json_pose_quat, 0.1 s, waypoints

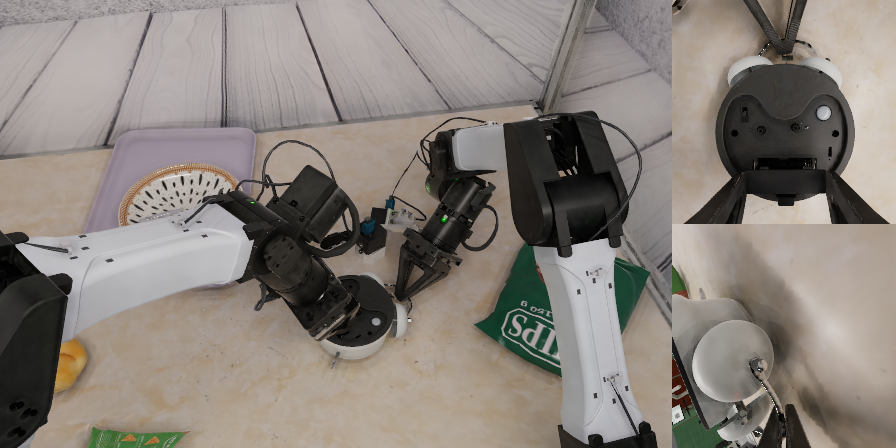R 327 -174 20, -44 61 -66, 34 -56 -75, 5. L 275 -57 87, 14 -37 -92, -91 -41 3, 55. Camera -123 0 718, 65 -10 -75, -16 -99 0
{"right": {"position": [0.327, -0.174, 0.020], "rotation": [0.390, -0.873, -0.257, 0.139], "gripper": 0.005}, "left": {"position": [0.275, -0.057, 0.087], "rotation": [0.122, 0.823, -0.530, 0.164], "gripper": 0.055}}

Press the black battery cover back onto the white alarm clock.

{"right": {"position": [0.328, -0.174, 0.021], "rotation": [0.390, -0.873, -0.257, 0.138], "gripper": 0.000}, "left": {"position": [0.275, -0.057, 0.079], "rotation": [0.118, 0.825, -0.528, 0.164], "gripper": 0.051}}
